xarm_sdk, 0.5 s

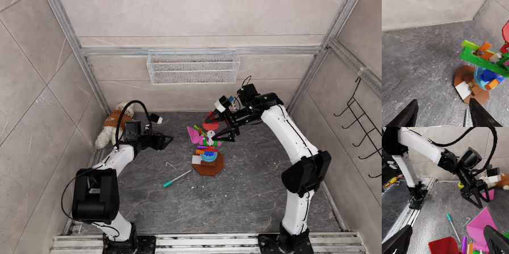R 330 -16 343, -22 93 -29, 97 19 -14, 93. L 422 180 171, 54 -68 -49, -60 -72 35, 65. Camera -122 67 897, 64 -1 -77, -1 -100 0
right.set_servo_cartesian([330.1, -16.2, 343.3, -154.5, -71.1, 76.5])
right.set_gripper_position(844)
left.set_servo_cartesian([421.7, 179.7, 171.3, 144.2, -53.0, -9.6])
left.set_gripper_position(591)

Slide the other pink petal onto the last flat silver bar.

right.set_servo_cartesian([315.9, -15.8, 353.1, -148.4, -72.5, 72.6])
right.set_gripper_position(850)
left.set_servo_cartesian([439.0, 227.2, 140.3, 153.0, -41.2, 7.9])
left.set_gripper_position(514)
